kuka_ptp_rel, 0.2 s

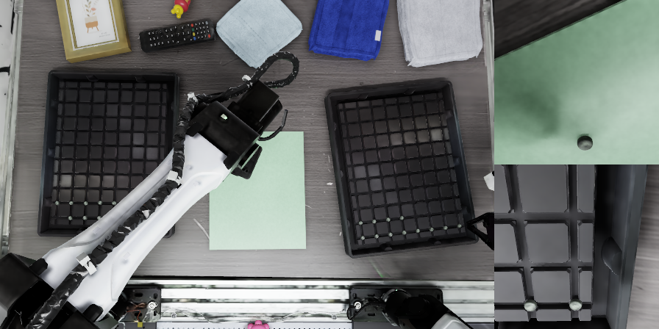R joints -38 83 54 -62 0 -45, 179 -450 75, -1 0 -100, 11 -99 0, 29. L joints -39 122 95 -63 1 -15, 314 52 42, -2 1 -100, -40 -92 0, 19. Camera 259 27 609, 7 -1 -100, 1 -100 1

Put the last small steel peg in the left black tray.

R: GRIP(29.9)
L: PTP_REL {A1 -0.16, A2 0.72, A3 -0.37, A4 1.15, A5 -0.01, A6 -0.10}
L: GRIP(20.1)
